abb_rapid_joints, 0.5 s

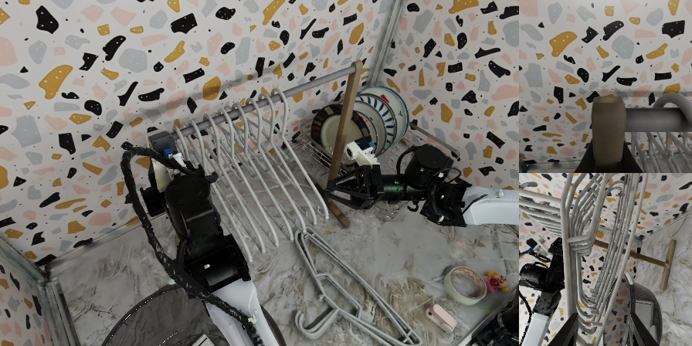R joints 21 94 58 36 -36 75, 409 -42 292, 55 84 0, 23 -15 -96, 46. L joints -7 105 99 4 -3 0, 568 250 416, 100 -7 -1, -7 -100 -1, 17. Camera 134 338 870, 52 -37 -77, -56 -83 1
T_ROB_R: MoveAbsJ [21.1,94.2,57.7,35.7,-36.2,75.0], vmax, fine, tool0;
T_ROB_R: g_MoveTo 45.7;
T_ROB_L: MoveAbsJ [-7.3,104.7,98.6,4.2,-2.5,0.4], vmax, fine, tool0;
T_ROB_L: g_MoveTo 16.7;

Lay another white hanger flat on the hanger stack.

T_ROB_R: MoveAbsJ [22.2,97.6,63.8,42.9,-35.9,81.5], vmax, fine, tool0;
T_ROB_R: g_MoveTo 46.9;
T_ROB_L: g_MoveTo 0.0;
